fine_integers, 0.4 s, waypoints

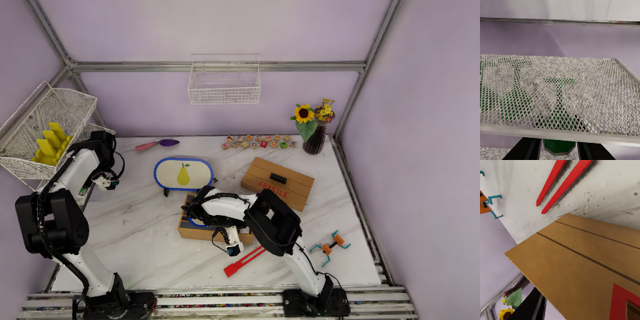R 250 -89 66, 24 -60 -76, 10 79 -60, 37. L 351 499 209, 1 85 -53, -100 0 -2, 39. Camera -125 -61 881, 63 -2 -77, -2 -100 0
24982,-8881,6552,251,27291,-9332,3725,35081,49889,20935,-16118,15947,8761,3937

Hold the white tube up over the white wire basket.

24805,-9054,6253,217,27509,-9214,3679,35096,50689,17935,-17018,16739,8041,2936
